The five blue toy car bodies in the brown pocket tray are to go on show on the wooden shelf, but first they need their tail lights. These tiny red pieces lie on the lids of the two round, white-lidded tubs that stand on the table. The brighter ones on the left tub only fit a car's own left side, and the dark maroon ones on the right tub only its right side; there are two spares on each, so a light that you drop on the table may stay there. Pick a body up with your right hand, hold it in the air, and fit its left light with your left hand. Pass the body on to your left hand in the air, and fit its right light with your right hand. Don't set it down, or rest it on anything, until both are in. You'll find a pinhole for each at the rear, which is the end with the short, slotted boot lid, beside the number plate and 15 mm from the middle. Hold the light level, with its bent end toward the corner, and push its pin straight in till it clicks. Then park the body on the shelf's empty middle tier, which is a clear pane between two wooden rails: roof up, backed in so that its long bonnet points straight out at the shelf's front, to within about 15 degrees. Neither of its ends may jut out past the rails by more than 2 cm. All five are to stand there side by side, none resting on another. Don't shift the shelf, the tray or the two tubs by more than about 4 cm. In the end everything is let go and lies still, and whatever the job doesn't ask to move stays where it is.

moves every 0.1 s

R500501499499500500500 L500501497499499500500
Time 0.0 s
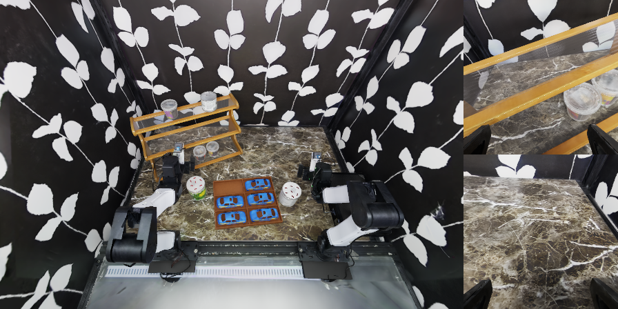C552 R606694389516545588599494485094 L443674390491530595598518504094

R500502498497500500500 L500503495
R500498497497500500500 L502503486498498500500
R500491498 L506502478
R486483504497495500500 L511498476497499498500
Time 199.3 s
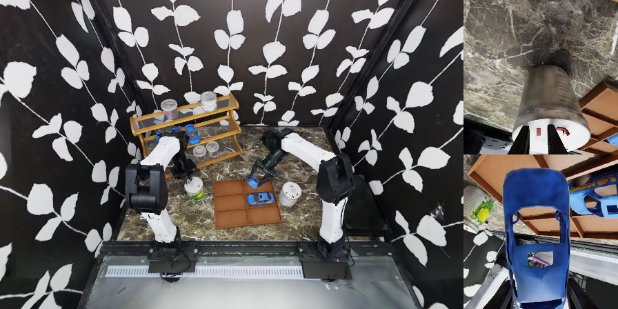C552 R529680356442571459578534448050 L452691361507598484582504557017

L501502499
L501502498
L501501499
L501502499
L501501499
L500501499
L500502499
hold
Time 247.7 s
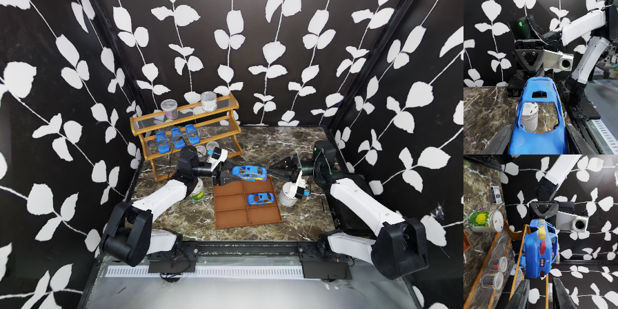C552 R540643344400508497491401508023 L513643347600497494494496400050

R505503495499497500500
R513502496498498501500 L500500501
R521501497 L500500501
R521506502491504500500 L501501517499490500490
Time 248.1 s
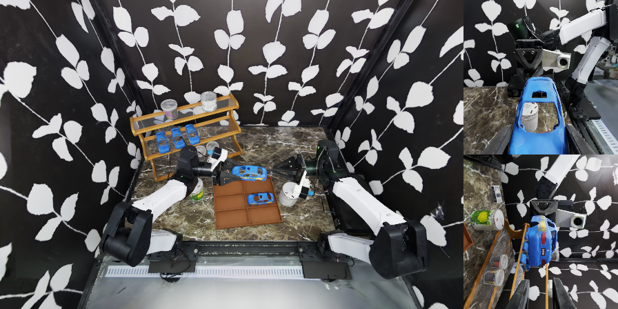C552 R545643345400508498492401508023 L513642347600497494494497400050

R517510506484507497500 L503503532498481500490
R506525508471511492500 L500508558496465500490
R499535511461514487500 L496512579494452500490
R492550512451518479500 L486519595493441501490
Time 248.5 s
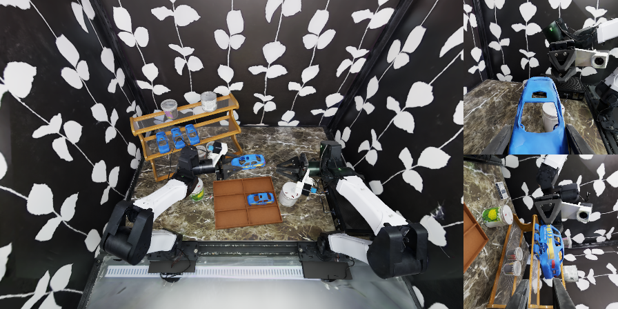C552 R547646348401515506488406531023 L512644362597499524524495403050

R488561512444521473500 L475524603492433501490
R488571507442524467500 L469522595494431501490
R493577505442528462500 L464516586497431500490
R501579502447531456534 L461508571500432500490
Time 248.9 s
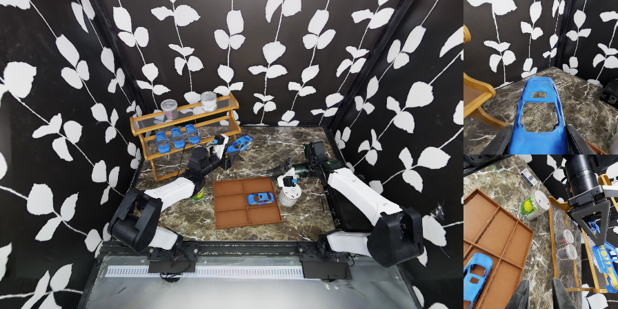C552 R541661351412547508474439575031 L506654387565508575576491435050

R507578500452533452534 L458502560502432499490
R520578496460535446518 L442502547502428501490
R531577493466536442500 L427504537502423502490
R533571492475531444500 L424506530502428503490
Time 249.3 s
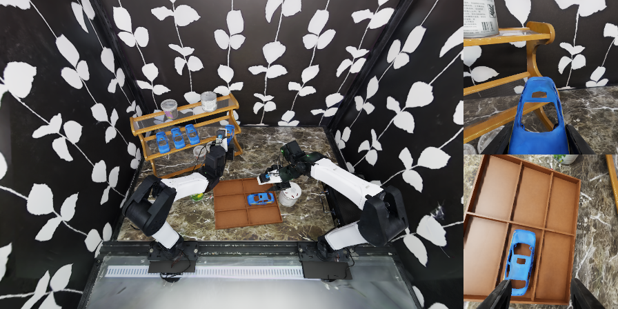C552 R540681352447585503479484596057 L494655401507509599600496493050

R531563493482525449500 L430510525502436504490
R524548494489516463500 L446514527501455503490
R518536495494510475500 L459517531501471502490
R514524495497506485500 L467516530501483500490
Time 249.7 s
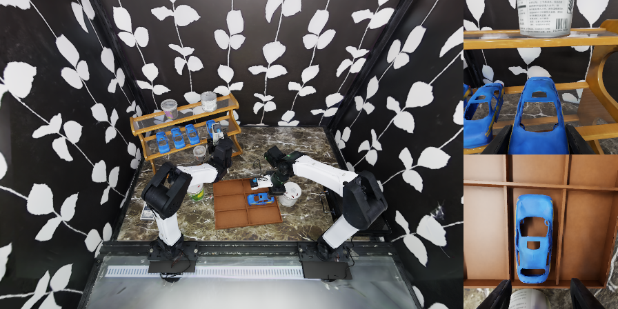C552 R543694352478597499490499600057 L480658410466508594594501534050

R509519495498504491500 L472514529501490499490
R507517493497502493500 L482510522502494499490
R506518492496501494500 L490508518502497499490
R506518490496501494500 L496508512
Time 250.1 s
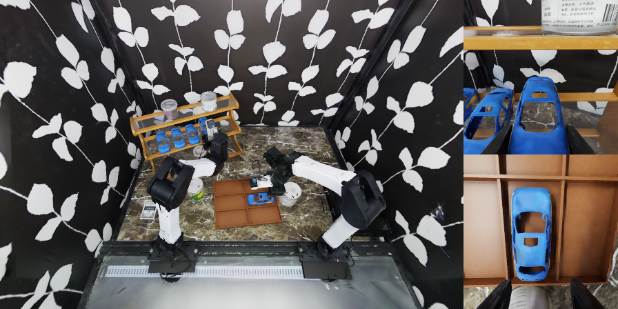C552 R544695352480598500493499600057 L473660417458507591591501542050

R506518490496500495500 L499508508
R506517490496500495500 L500508505
R505516491496500495500 L501507504
R505515491496500495500 L501507503
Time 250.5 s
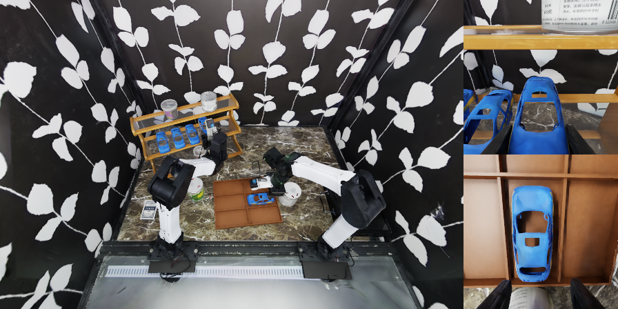C552 R544696352481598499493500600057 L473660418458507591591500542050

R505515491496500495500 L501507503
R505512492497500496500 L501507503
R503507495498500497500 L501507503
R501502498 L501506502
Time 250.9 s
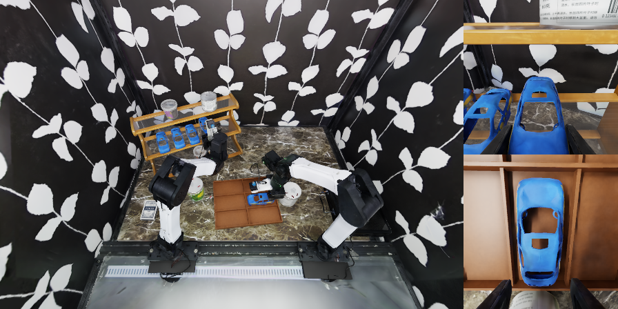C552 R545700350485599497493502600057 L473662419459507591591500542050

R500501500 L500503501
hold
hold
hold
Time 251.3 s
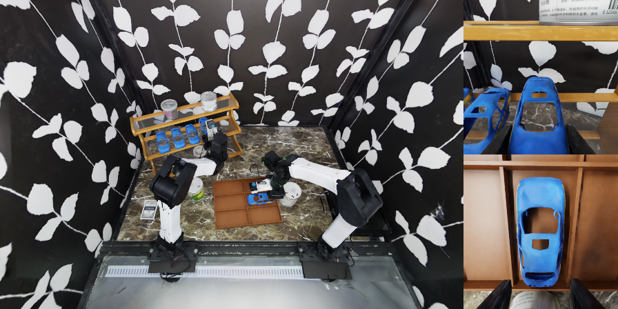C552 R545700350485599497493502600057 L473662419459507591591500542050

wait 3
R500502501501500501500 L500503500
R499505502 L501505499501500500490
R500510502 L501510499
R501514501 L502515499
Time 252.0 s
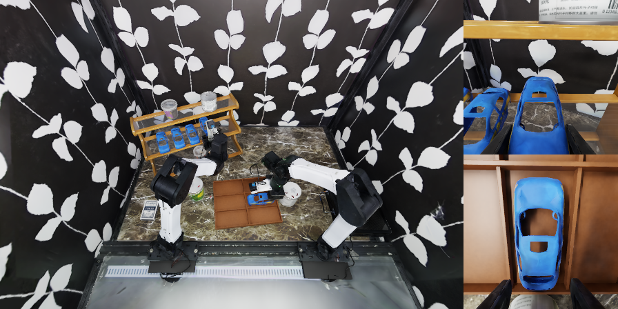C552 R545701350485599497493502600057 L474663419459505591591498542050

R501516500 L501518498
R501516500 L500519497
R500513501 L500517496
R500512502 L500515495498500501490
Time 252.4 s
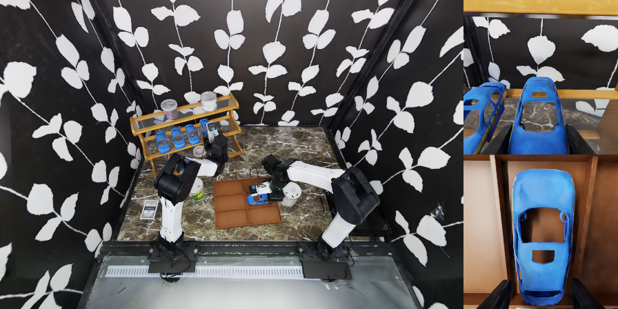C552 R546706350485599497493502600057 L474666420459505591591498542050

R500509502 L499512495
R500507501 L499510495
R501504501 L499510495497500501490
R501502500 L500510495497500501490
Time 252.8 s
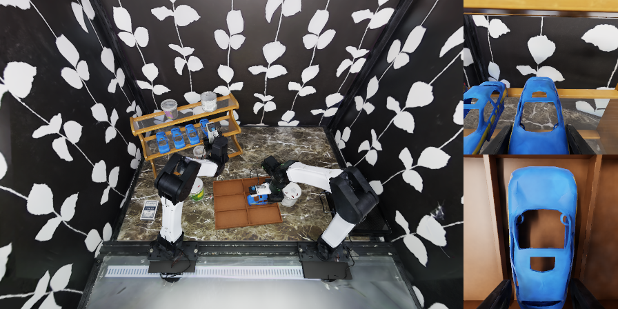C552 R546708350485599497493502600057 L474666420459505591591498542050

L500510495497500501490
L499510495497500501490
L499509496
L500506497
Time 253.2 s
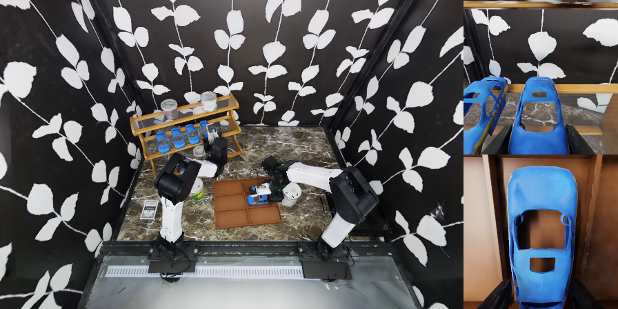C552 R546708350485599497493502600057 L473668419459506591591499542050

L500502498
L500501499
hold
hold
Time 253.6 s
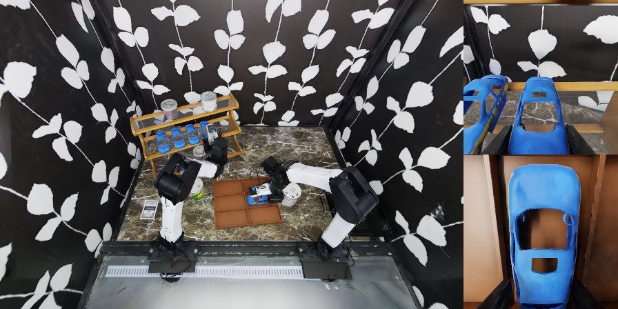C552 R546709349485599497493502600057 L473669419458507591591500542050

hold
hold
hold
hold
R499499500499500500460 L499499500501499500515
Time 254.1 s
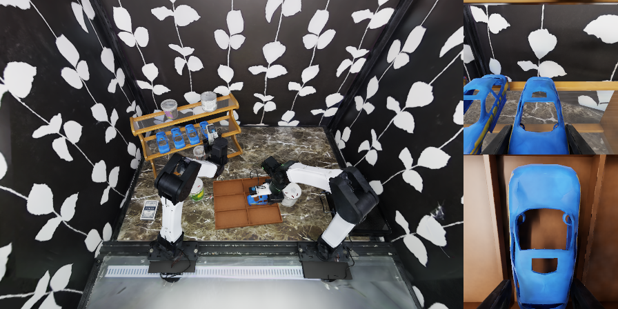C552 R546709350485599497493501600053 L473669419458507591591500542050

R499499500499500500460 L499499500501499500515
R500499500499500500460 L499499500501499500514
R500499500499500500460
R499499500499500500460
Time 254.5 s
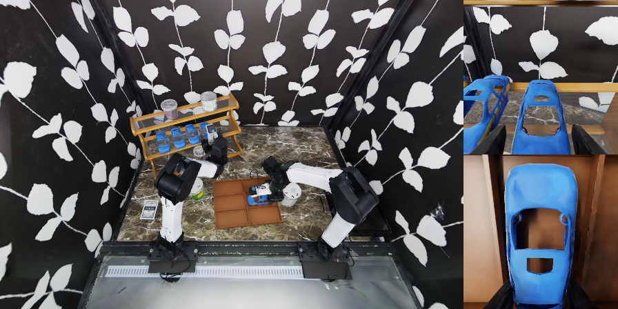C552 R546709350485599497493501600050 L473669419458506590590499543063

hold
R500497498 L501500498
R501496497498500499490 L501500496499499501500
R501490497 L503499489
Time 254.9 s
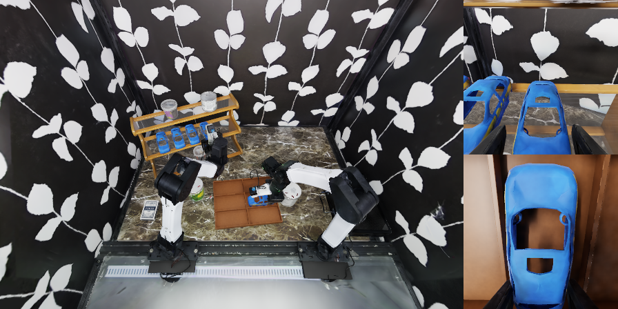C552 R546708349486599496493503600050 L473668418457506590590499543063

R501484498 L506498483
R500476499499500500490 L510494475
R500470499499500500490 L512487471500499500500
R498459497498504501490 L514488465496500504500
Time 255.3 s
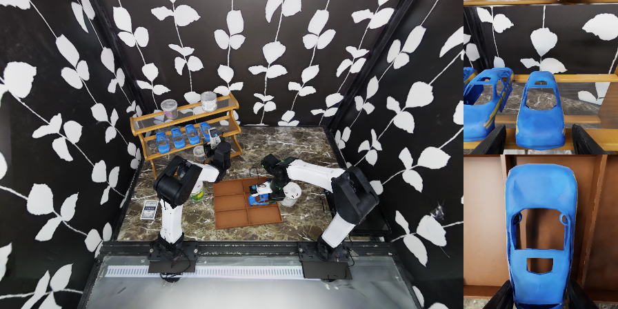C552 R547703348488599493493506600050 L477669411457507590590501543063

R498453494496508502490 L516493460492501507500
R486449494489526507490 L516506461476510521500
R476450494482543511490 L514517466462518533500
R472461493473555510490 L503524473453524537500
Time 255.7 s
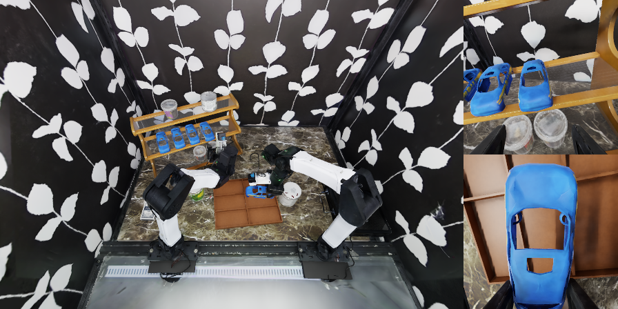C552 R542689350478597489515515598050 L483667401464518592592524531063

R474474490465561507490 L497530477448527538500
R479485488458563501490 L495529473446529533500
R482491487454564497490 L492527467446530528500
R484488489453563493490 L490524453445531521500
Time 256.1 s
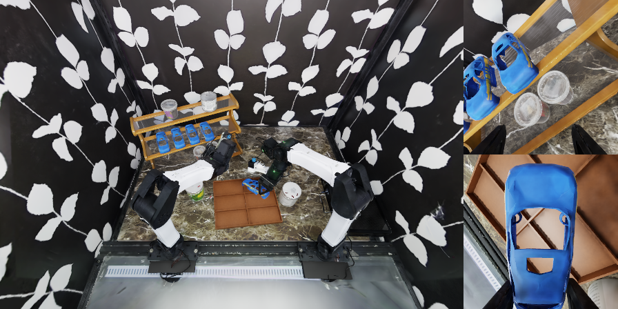C552 R537685349465589471565545561050 L482673398476550583582556489063

R486485490453562491490 L488522442445531517500
R486483492451559489490 L482523427442529513500
R486483492449558487490 L477525416440527512500
R485483494449553485490 L472523408439524508500
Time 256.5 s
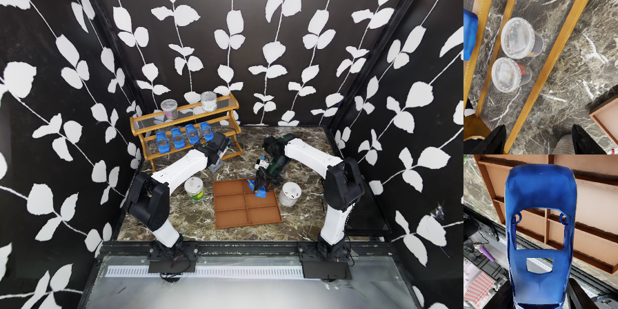C552 R535683349453577457587549493050 L478679384485583553566549443063

R485483495450549485490 L469519404440520506500
R487484497457540487490 L474511414448515502460
R490486498463533488490 L481506425455511500460
R494489499474522492490 L489506448468507499472
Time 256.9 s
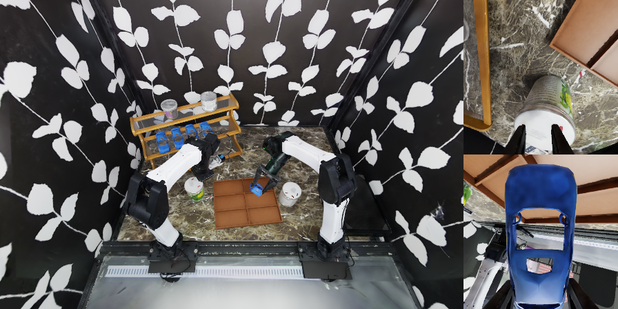C552 R533681348444565449580526446050 L470684364486598515556520420022

R496493500483514495490 L494507466479504499492
R498496500490508497490 L497506477486502499500
R499497500494505498490 L497505482490501499500
R499498500495503499490 L497505483491501500500
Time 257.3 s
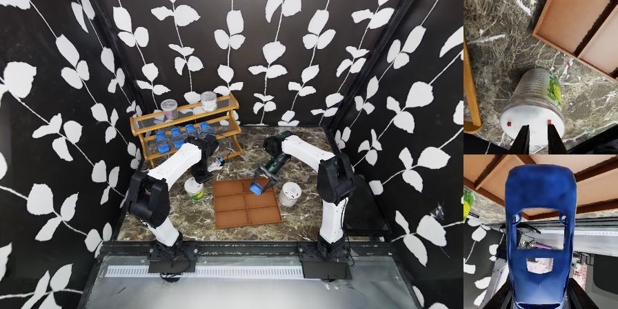C552 R532680348442563448576519438050 L470686361487599507554513417017

R500498500496502499490 L496505484491500500500
R500498500496502500490 L497503485492500500500
R500499500497501500490 L497503485492500500500
L497503486492500500500
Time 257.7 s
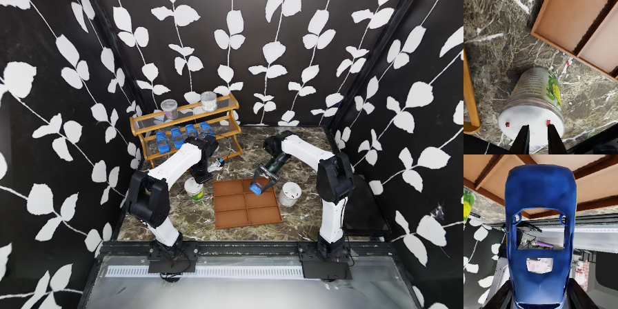C552 R532680348442561447576517437050 L470686361487599506554512417017

L497503486492500500500
L497502487493500501500
L498501490495500501500
L499501493497500501500
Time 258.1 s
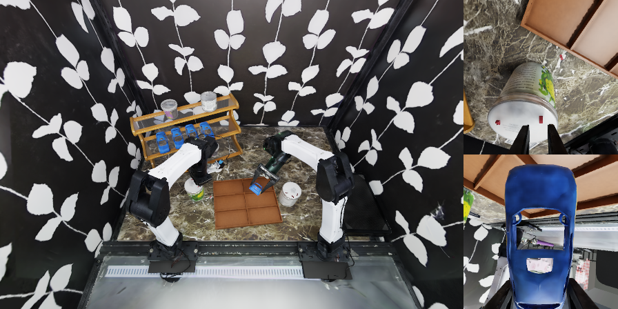C552 R532679348442561446575517437050 L469687358487599501554508416017

L500500496
hold
hold
hold
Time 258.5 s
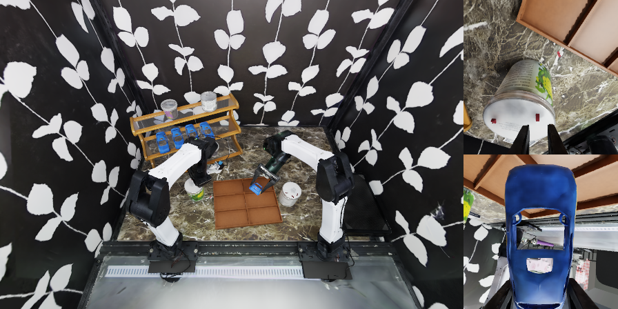C552 R532679348442561446575517437050 L469687357487599499554507416017

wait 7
L500503502499500501500
L499506501498500501500
L499509501496500502500
L499510501496500502500
L499509501497500502500
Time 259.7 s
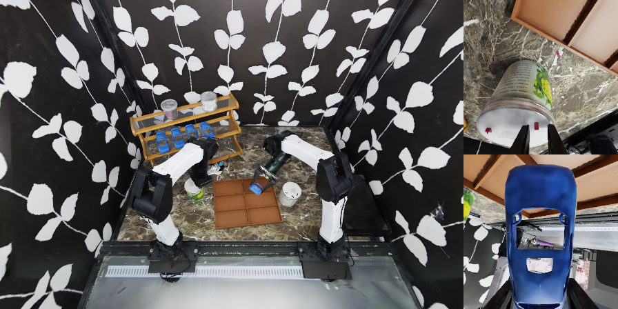C552 R532679348442561446575517437050 L469690357485599495554504416017

L500506501
L500503502
L500502502
L500502501
L500502501
L500502501
L499502501
L500502501
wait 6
L500501500
L500500499
L500500499499500500495
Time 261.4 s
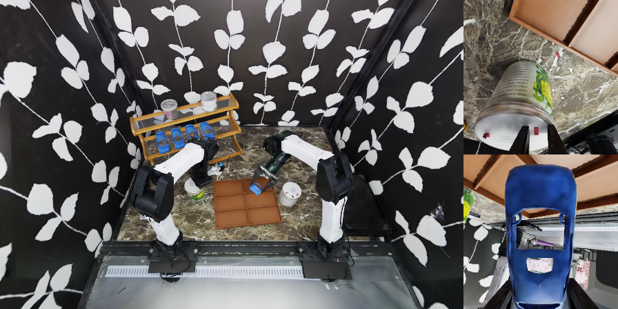C552 R532679348442561446575517437050 L469691357484599494554504416016

L500500499499500500495
L500500500499500500495
L500500500500500500495
L501500500500500499495
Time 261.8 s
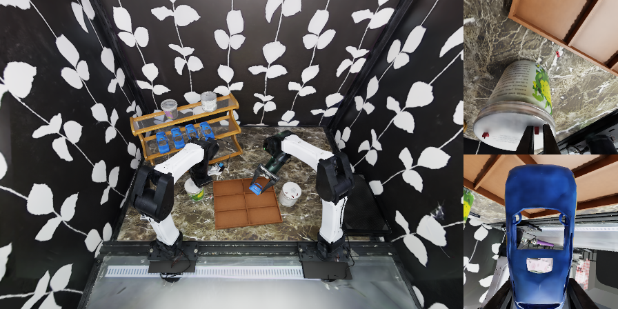C552 R532679348442561446575517437050 L469691357484599494554504416006

L501500501500500499495
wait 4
L501496500501501499500
L501492500503501498500
L500490499502501499500
L499487497501501499500
L504479499503506498500
L510472501504512496500
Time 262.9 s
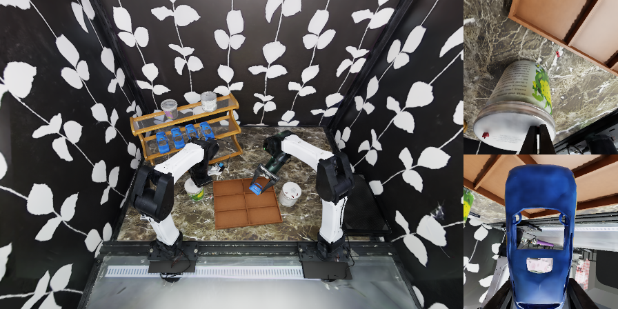C552 R532679348442561446575517437050 L469690357484599495553504415002

L531463498509529493500
L550457494512544490500
L566453486517557490500
L573450486522563490500
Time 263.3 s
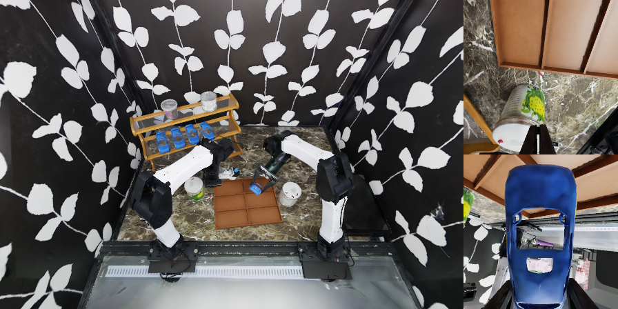C552 R532679348442561446575517437050 L487682353493599509512510401002

L578449485526563489500
L582447486530561489500
L580446487531553487500
L579443489531546484500
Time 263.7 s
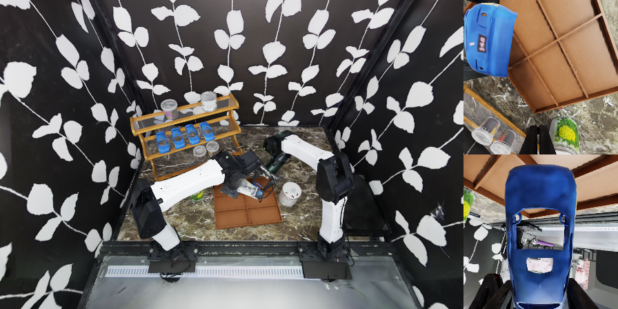C552 R532679348442561446575517437050 L514672343514595528454532417002

L562456494525533485500
L549468498519523486500
L528482505513512490500
L514493509508506493500
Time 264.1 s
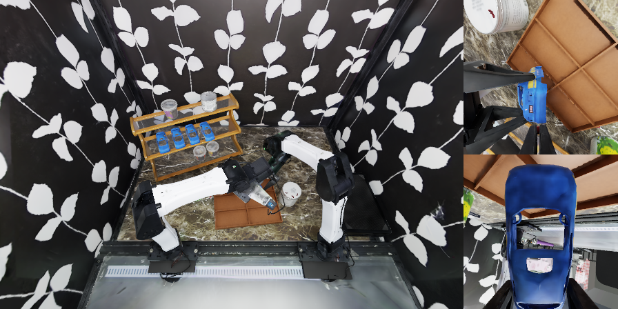C552 R532680348442561447575517437050 L528668341531588536440548436002

L505497509505503496500
L502495507504501497500
R500498498 L503491506504501496500
R500498498 L503489507504500496500
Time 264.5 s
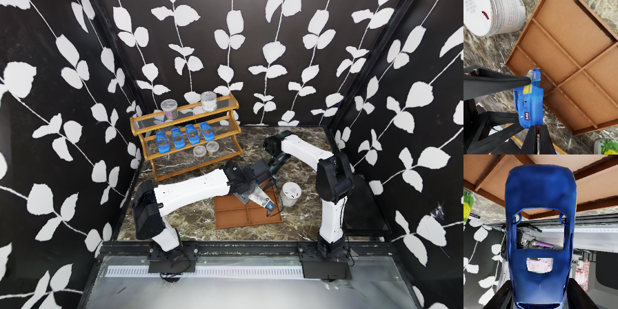C552 R532680348442562447576517437050 L528670341531588536438547438002

R500498499 L504488507504500495500
R500498499 L504487507504500495500
R500498499 L504487507504500495500
R500498499 L504487507504500495500
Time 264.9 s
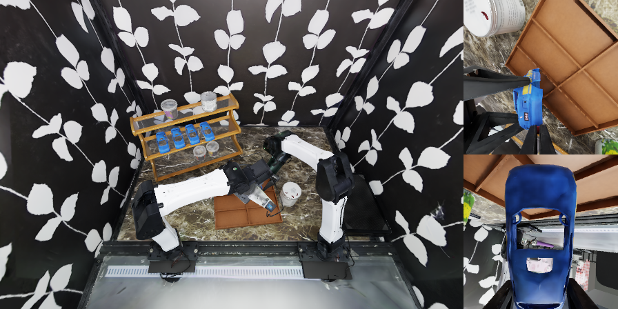C552 R532680348442562447575517436050 L528670341531588536437548438002

R500498498 L503487506503499495500
R500498498 L503488505503499496500
R499498498 L502489503503499496500
R499498498 L503489503503500497500
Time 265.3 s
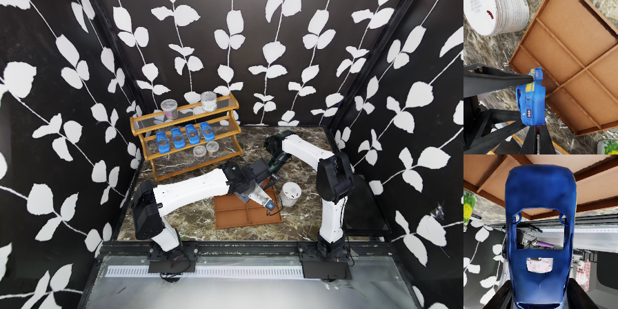C552 R533680349441561447575517436050 L529669342533587538439550439002

R499498498 L502491503502500497500
R499499498 L500496501
L498499498
L497500496
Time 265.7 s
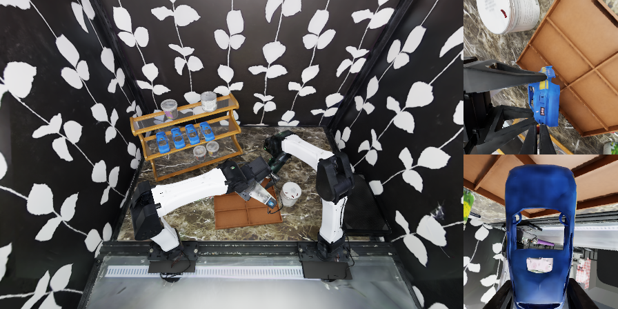C552 R532679348441561446575516436050 L530667343535585540441553440002

L497500496
L497500496
L497501496
L498501496
L499502497
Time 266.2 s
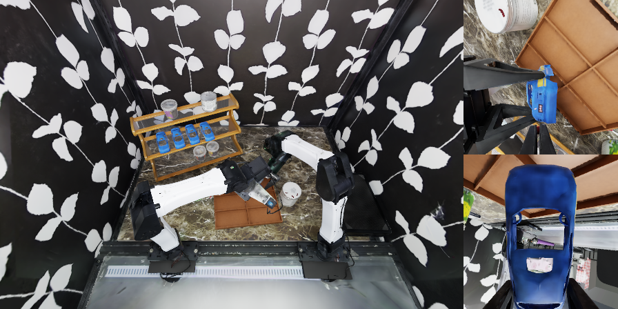C552 R532679348441561446575516436050 L529667343534585540440552440002

L500501498
hold
hold
hold
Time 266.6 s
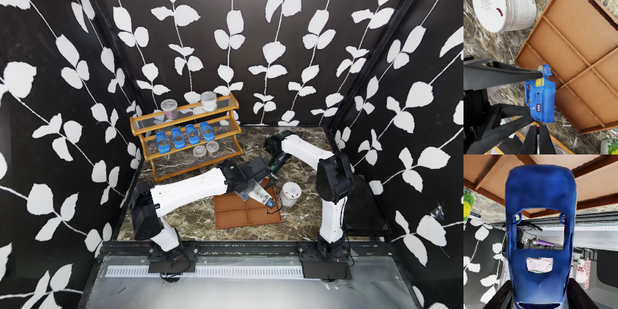C552 R532680348441561447575516436050 L528667343534585539440552439002

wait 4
R501498498 L501502501
R501497497 L501502501500499500500
R501494495498500500490 L502503501
R501492494 L503505501
R501490493497501501490 L502505502
R500488492496501502490 L503506502
R500488492496501502490 L503506502499499501500
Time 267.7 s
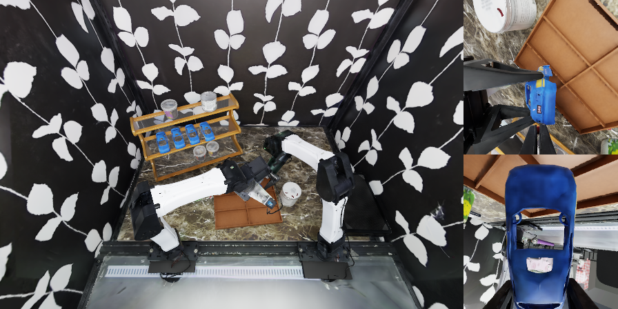C552 R532679348441560447575517436050 L529667343534585539440552439002

R500489492496501502490 L503507502
R501492493497500501490 L503507502
R502495495499500499490 L504509501498498500500
R502495495 L504509501
